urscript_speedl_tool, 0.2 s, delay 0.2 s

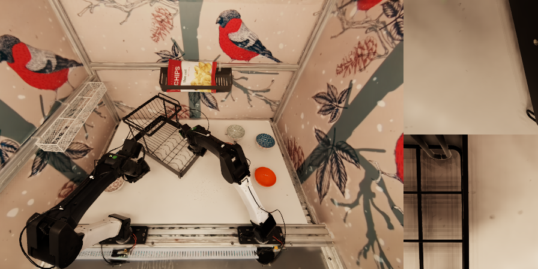R 1 809 558, 19 94 29, 83 0 -56, 3. L -271 725 378, 10 94 33, 76 -28 58, 39. Camera 861, 1 76 65, 100 -1 0

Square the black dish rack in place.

speedl(in_tool([0.019, -0.002, 0.005, 0.01, 0.01, -0.04]), a=5) # right
rq_move(255) # right
speedl(in_tool([0.029, -0.013, 0.011, 0.01, 0.03, 0.29]), a=5) # left
rq_move(146) # left
